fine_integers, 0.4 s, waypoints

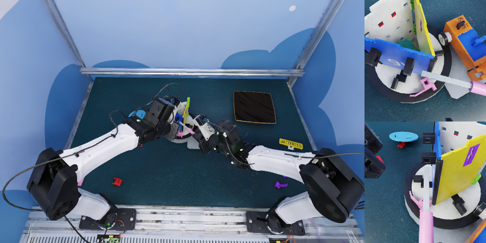R 304 -17 132, 58 65 -49, 74 -67 -2, 11. L 322 77 167, 57 -32 -76, -47 -88 2, 28. Camera -123 27 847, 57 2 -82, 2 -100 0
30437,-1691,13199,-21990,-9628,-12729,1149,32219,7716,16715,27014,-6673,9994,2775

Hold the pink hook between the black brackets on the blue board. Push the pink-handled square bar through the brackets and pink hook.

30247,-2095,13199,-21954,-9438,-12749,0,32211,7817,16650,27052,-6644,9961,2816
